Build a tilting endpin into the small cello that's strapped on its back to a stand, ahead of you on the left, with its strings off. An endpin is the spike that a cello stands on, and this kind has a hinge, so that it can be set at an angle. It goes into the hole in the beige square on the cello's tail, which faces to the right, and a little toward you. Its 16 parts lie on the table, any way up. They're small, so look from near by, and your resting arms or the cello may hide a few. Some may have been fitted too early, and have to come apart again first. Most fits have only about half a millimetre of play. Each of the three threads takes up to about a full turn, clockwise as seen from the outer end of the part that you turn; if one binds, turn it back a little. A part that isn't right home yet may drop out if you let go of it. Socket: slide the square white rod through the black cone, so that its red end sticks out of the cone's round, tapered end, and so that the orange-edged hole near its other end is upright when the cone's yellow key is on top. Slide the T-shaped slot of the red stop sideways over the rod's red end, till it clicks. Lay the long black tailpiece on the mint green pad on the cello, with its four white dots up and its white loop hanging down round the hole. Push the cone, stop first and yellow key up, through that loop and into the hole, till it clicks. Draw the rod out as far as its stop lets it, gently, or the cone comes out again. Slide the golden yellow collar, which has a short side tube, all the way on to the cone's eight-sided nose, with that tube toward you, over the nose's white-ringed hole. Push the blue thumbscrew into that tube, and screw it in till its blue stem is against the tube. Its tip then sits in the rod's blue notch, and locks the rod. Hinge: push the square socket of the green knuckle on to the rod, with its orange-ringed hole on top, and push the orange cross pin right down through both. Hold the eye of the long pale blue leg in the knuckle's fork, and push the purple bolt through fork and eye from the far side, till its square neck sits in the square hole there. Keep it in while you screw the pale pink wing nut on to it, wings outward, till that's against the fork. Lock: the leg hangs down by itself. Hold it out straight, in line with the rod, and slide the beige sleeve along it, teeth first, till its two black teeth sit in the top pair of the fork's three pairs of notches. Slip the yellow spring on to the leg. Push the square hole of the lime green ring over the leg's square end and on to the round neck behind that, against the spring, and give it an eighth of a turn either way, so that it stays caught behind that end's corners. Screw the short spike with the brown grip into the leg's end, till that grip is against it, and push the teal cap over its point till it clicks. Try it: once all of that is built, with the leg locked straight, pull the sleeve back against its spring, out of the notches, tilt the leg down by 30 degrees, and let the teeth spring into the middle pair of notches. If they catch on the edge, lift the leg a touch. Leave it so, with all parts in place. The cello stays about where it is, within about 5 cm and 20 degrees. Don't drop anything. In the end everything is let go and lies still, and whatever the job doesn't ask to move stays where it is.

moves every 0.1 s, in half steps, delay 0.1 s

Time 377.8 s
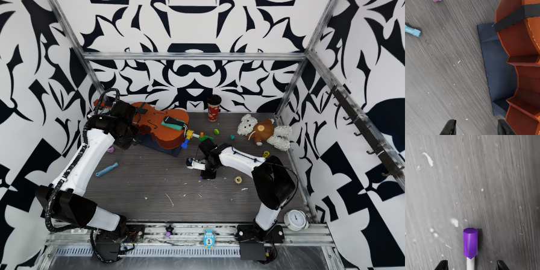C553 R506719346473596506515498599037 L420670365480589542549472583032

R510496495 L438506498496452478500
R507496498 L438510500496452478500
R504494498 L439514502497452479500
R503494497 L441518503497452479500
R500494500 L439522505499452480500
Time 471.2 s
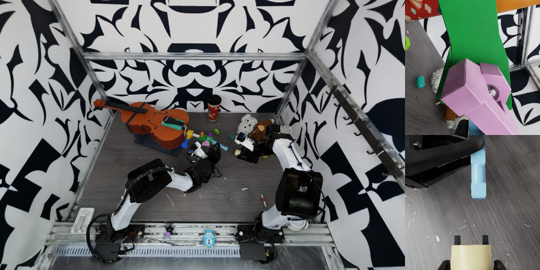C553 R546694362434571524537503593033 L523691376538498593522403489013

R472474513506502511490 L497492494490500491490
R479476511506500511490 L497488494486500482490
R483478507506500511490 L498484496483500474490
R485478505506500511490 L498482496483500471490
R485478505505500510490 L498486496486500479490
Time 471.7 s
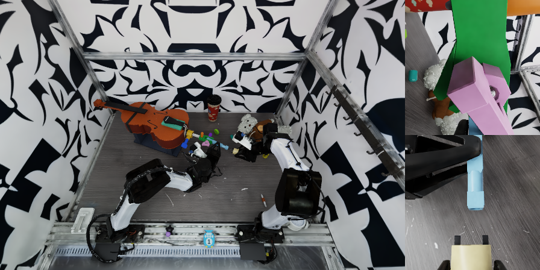C553 R544693364434571525538502592033 L523689376538498592510401494013

R485478505505500510490 L497492494491500489490
R486480504505498510490 L497494494493500496490
R490482502505498507490 L496496496
R494486500504500504490 L497496497
R497490500 L496498496
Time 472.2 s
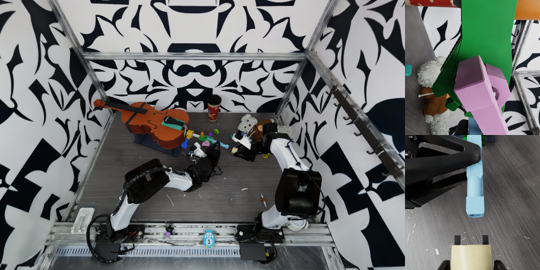C553 R543692364431568526538503592033 L523688376538498592503400497013

R499492501 L497498497
R500492500 L497498497
R501496499 L497498497
L498498496
L500498497
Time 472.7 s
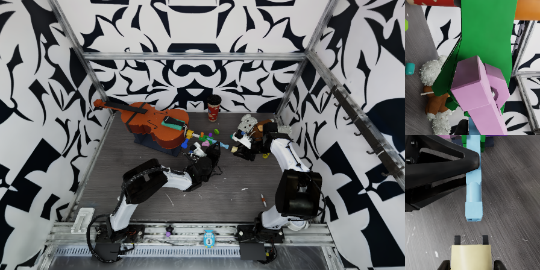C553 R542691365431567527538502592033 L523688376538501592503400500013

L499498499
L499498499
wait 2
L497498500
L497498500
hold
R496502502
R490502505497500500490
R486502506496502499490
R485500511
R491500513
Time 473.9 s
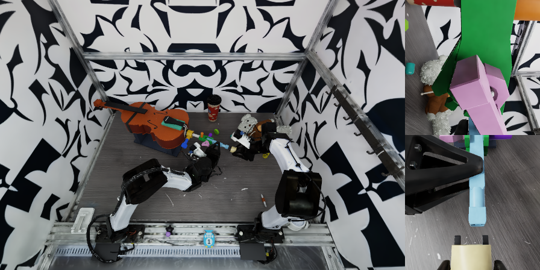C553 R541691364430567526537503593033 L523688375539501592503400500013

R495500514
R498502517
R498504514
R499504516
R498504514
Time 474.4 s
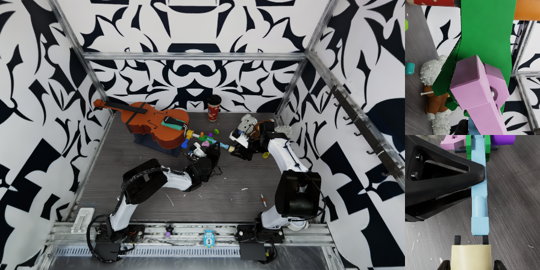C553 R539690364430567525538505592033 L523688375538501592503400500013

R498504514
R498504514
R497502516
R497502516
R497502516
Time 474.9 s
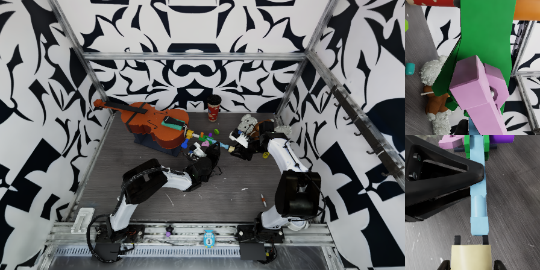C553 R539690365431567525539505592033 L523688375538501592504400499013

R497502516
R495500514
R495500514
R493498510
R500500500500500500490
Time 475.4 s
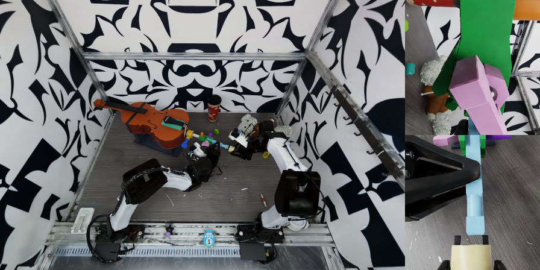C553 R539691365432569526540505592033 L523688375538501592504400499013

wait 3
R503500500
R506500500
R509500502
R509498505504498501490
R509500505
R507500501
R504504496
R503504494
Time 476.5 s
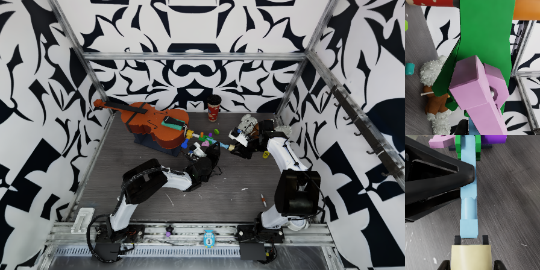C553 R539690367432568527539502592033 L523688375538501592503400499013

R503504494
R503504494
R503504494
R503504494
R503504494
R503504494
R503504494
R503504494
R503506494
R501506496
R503506494
R503506494
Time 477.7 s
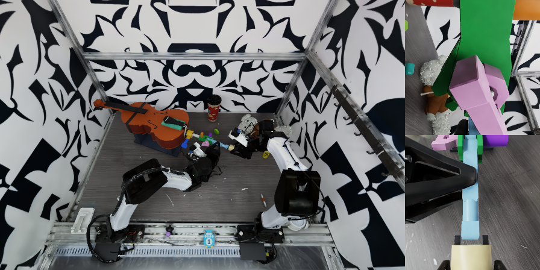C553 R539690367432568527538502592033 L523688375538501592503400499013

R503504494
R500504494
R500504494
R498502496
hold
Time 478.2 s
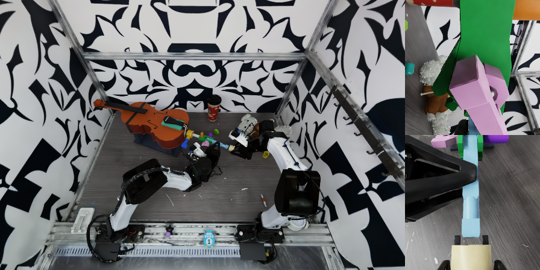C553 R539691366432568526539503592033 L523688375538501592503400499013

hold
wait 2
R499498501499498499490
R497498506
R497498506
R498494509
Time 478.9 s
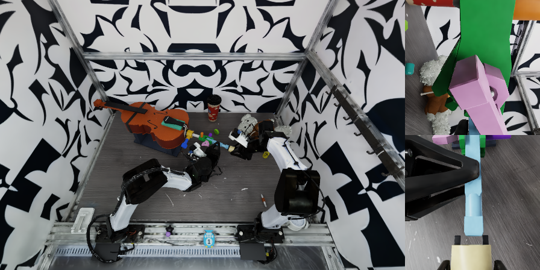C553 R539692366432569525539505592033 L523688375538501592503400499013

R498490509
R496490510
R496490510
R496490510
R496490510
R497496506
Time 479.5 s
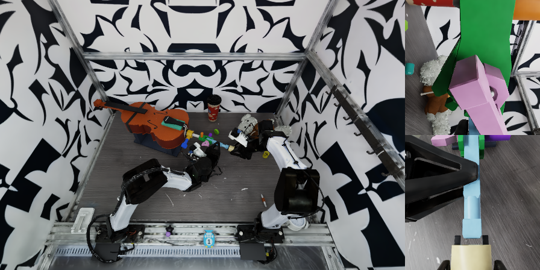C553 R539691366431568525538505592033 L523688375538501592503400499013

hold
R499502501
hold
hold
hold
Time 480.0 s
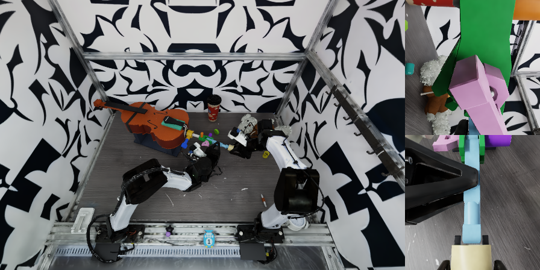C553 R538690367431568525537504593033 L523688375538501592503400499013

R500502503
hold
R499500504
R497500503
R496500504
R492498506
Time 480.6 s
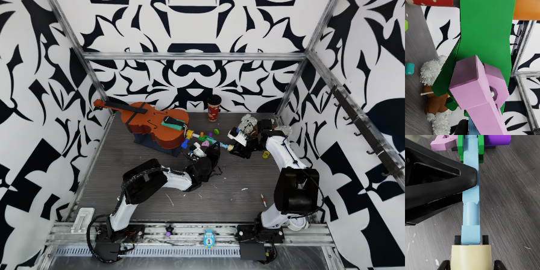C553 R538691367432569525538504592033 L523688375538501592503400499013

R488496508
R488496508501500501490
R485494508
R483494509
R488494508
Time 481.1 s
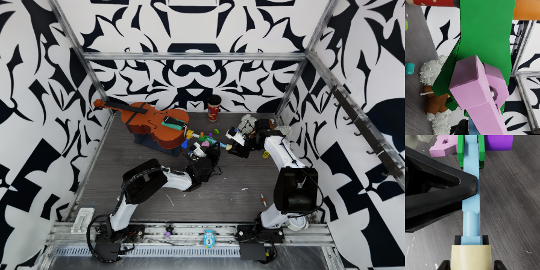C553 R536691368432569525538504592033 L523688375538501592503400499013

R486494509
R485494508503500503490
R483494509
R483494509
R481494509
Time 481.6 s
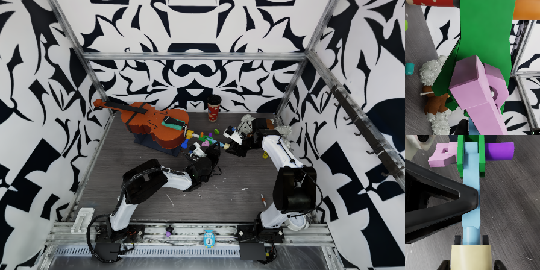C553 R533691369432569525538504593033 L523688375538501592503400499013

R481494509
R489494509
R497496506500502500490
R504498504
R506498503
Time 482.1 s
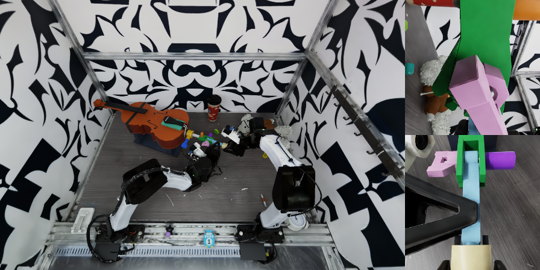C553 R531691370431568525538504593033 L523688375538501592503400499013

R504498504
R504498504
R504498504
R504498504
R506498503
R504498504
R503498503
hold
L500500500500500500523
L499500501500500500523
L499500501500500500518
hold
L496500480
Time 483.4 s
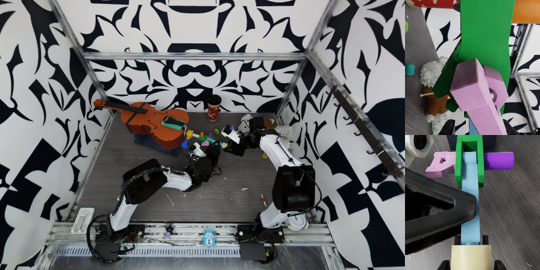C553 R531690370432569525538504592033 L523688375537501593503400499034

L488500465
L484500456
L485492463
L487482467503502494500
L486484471
L483488471
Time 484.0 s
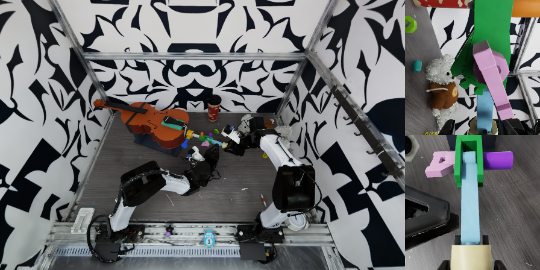C553 R531690370432569525538504592033 L521689370538502593505400500034

L487486472
L487486472
L487486475
L486486474
L489488479
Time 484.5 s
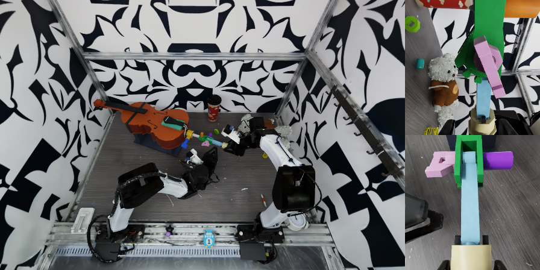C553 R531690370432569525538504592033 L519689367538502593504400500034

L491486483
L492488488
L492490490
L492490490
L495490490
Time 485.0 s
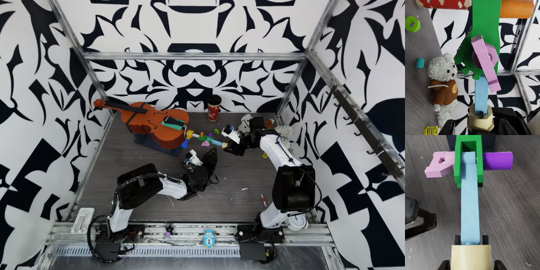C553 R531690370432568525538504592033 L518689365537501593504400500034

L497490492
L500492494
hold
hold
hold
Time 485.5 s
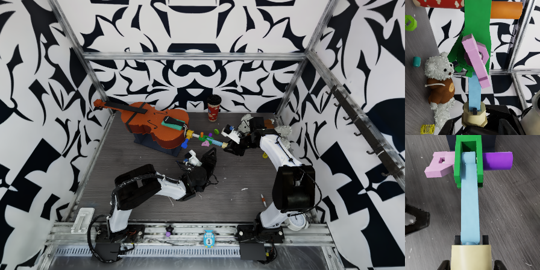C553 R531690370432568525538504592033 L518687364538500593502400499034

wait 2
R494498500501500501490
R489496501503498503490
R485494502504496504490
R482496502504496504490
R478496504
R476496503
R472496504
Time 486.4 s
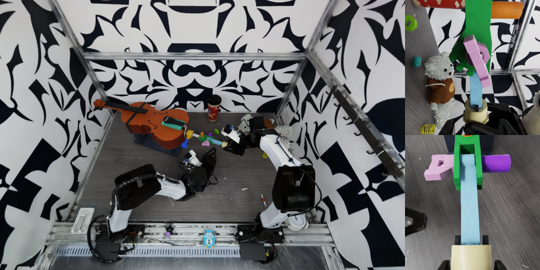C553 R531690371431568527538502592033 L518687364538500593502400499034

R471496506
R472496507
R472496507
R472496510
R475494510
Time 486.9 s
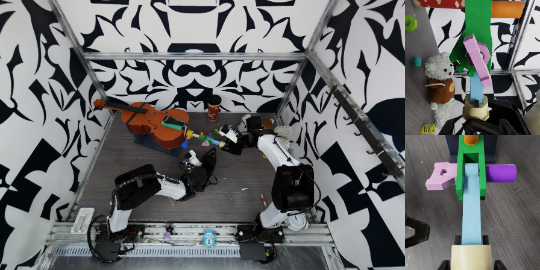C553 R528690371431567526537502593033 L518687364538500593502400499034

R475494513
R474494514
R475492513
R475492513
R475492513
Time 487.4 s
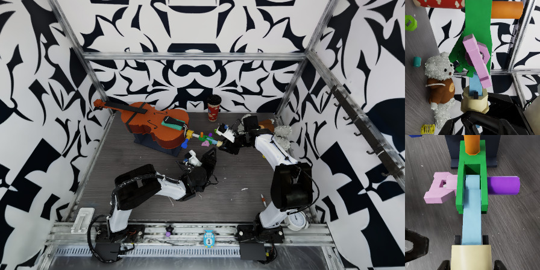C553 R525690372430567526537503593033 L518687364538500593502400499034

R478492512
R475492513
R475492513
R477490511
R477490511
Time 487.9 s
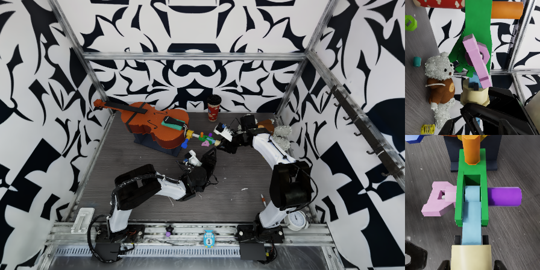C553 R522690373430567526537503593033 L518687364538500593502400499034

R475490513
R475492513
R478490512
R481488509
R483488509
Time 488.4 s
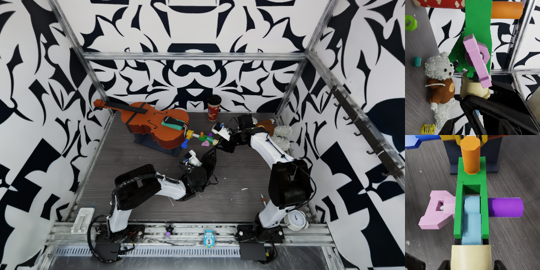C553 R520690374431567526537503593033 L518687364538500593502400499034

R485490508
R488492508
R488492508
R488492508
R489492506
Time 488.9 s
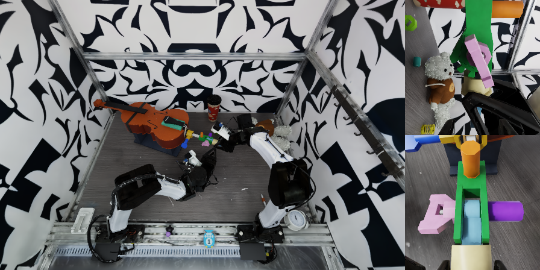C553 R519690375431567526537503593033 L518687364538500593502400499034

R489492503
R490492505
R490492505504498504490
R490492505504498504490
R490492505504498504490
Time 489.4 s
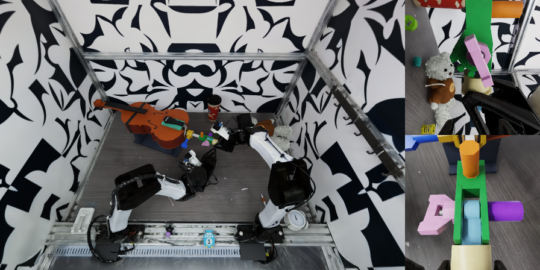C553 R519690375432568526538503593033 L518687364538500593503400499034

R497496503503498503518
R504500501500500500518
R504500501500500500516
R508506497
R530490487493502499500
R551472476493502499500
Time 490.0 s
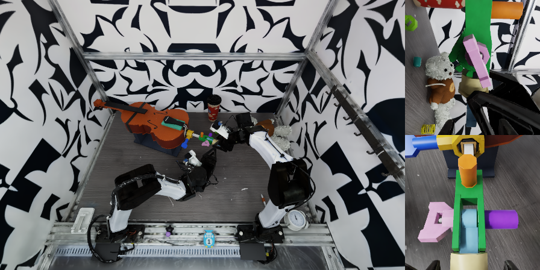C553 R518688376431567527537501593050 L518687364538500593503400499034

R574460475497500492500
R592454473499500483500
R594460477504496469500
R592470478506492457500
R592490481503490446500
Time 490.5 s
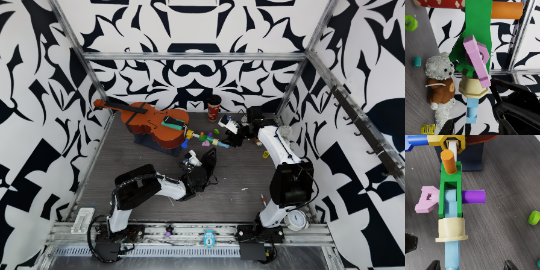C553 R529679378436570531538495592050 L518687364538500593503400499034

R594508482500492441500
R597526485495492437500
R600540485491492435500
R603544485488490435500
R605542485488490435500
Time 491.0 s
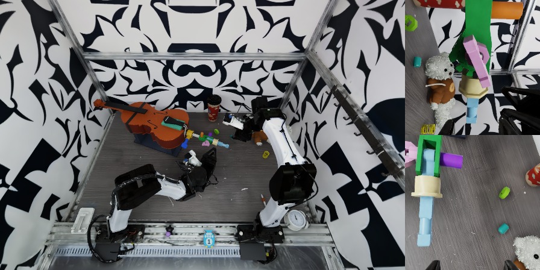C553 R541675381458584535528476593050 L518687364538500593503400499034

R607544483487488434500
R607548480485486433500
R607554480484484434500
R609556480481484434500
R609560480480484436500
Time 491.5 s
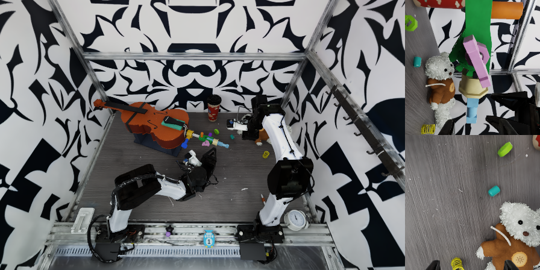C553 R555680383486593533511468594050 L518687364538500593503400499034

R609564480477484436500
R609570477476482438500
R609578475474482436500
R608582473473482438500
R608580473471482436500
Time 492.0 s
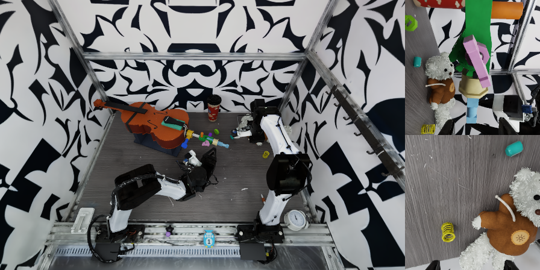C553 R569690384513595527491474596050 L518687364538500593503400499034

R606578475471482439500
R601572472472484445500
R591560471475486453500
R576552472477490463500
R565546473480494471500
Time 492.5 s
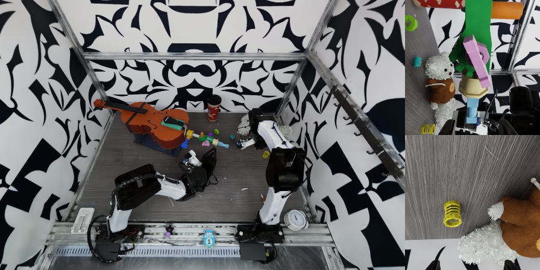C553 R581702383536591522475487596050 L518687364538500593503400499034

R557544473482496478500
R551544470481498483500
R546540466482500484500
R542536465481500485500
R541536464481500485500
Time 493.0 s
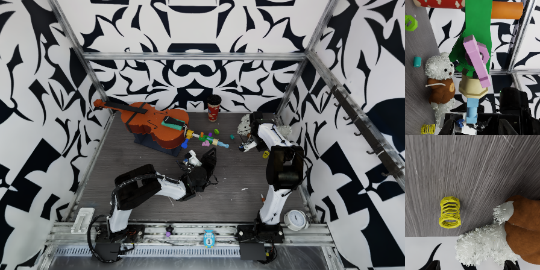C553 R586707385542588522472489595050 L518687364538500593503400499034

R542536462481500485500
R543538461478500486500
R539534460478500486500
R535526461479500487500
R532522459481502488500
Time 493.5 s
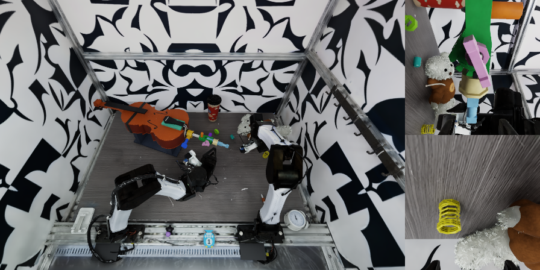C553 R588710385543587522471490595050 L518687364538500593503400499034

R530520457480502490500
R532520456480502490500
R532520456480502490500
R526518462481502491500
R517510472487500494500
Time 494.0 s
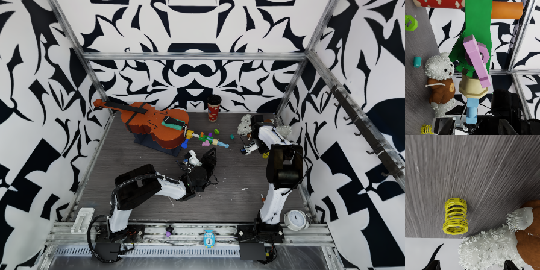C553 R590712383546587519471494596050 L518687364538500593503400499034

R506506484493500496500
R501504490
R500500494
hold
hold
